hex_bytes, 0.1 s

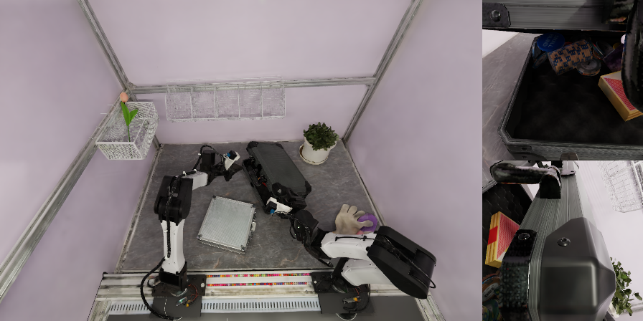R 163 740 413, -19 12 97, 42 -89 19, 49. L -32 803 601, 86 35 36, 39 -1 -92, 0. Camera 890, -3 78 63, 100 3 0

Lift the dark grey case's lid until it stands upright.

80080080080080080084A8018177FB7DF80B7FEFFF
